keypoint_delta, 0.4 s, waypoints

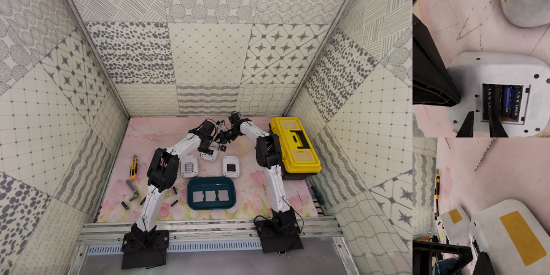R 66 839 601, -82 56 -12, 50 81 32, 0. L 33 837 567, 24 89 38, -29 44 -85, 18. Camera 902, 2 80 61, 100 -2 0

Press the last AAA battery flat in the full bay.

R502506499503506502504505501 L500502500499500502497504494
